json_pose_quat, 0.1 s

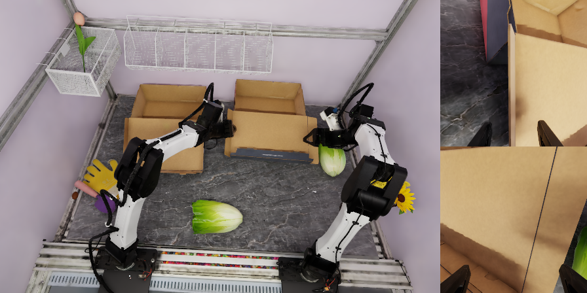R 445 -351 136, 39 49 -78, 26 -87 -42, 91. L 495 -17 111, 56 -51 -66, -16 -84 51, 47. Camera -118 4 908, 55 1 -83, 5 -100 2
{"right": {"position": [0.445, -0.351, 0.136], "rotation": [0.244, -0.939, -0.079, -0.229], "gripper": 0.091}, "left": {"position": [0.495, -0.017, 0.111], "rotation": [0.280, 0.910, 0.005, 0.305], "gripper": 0.047}}

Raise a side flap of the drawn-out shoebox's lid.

{"right": {"gripper": 0.088}, "left": {"gripper": 0.041}}
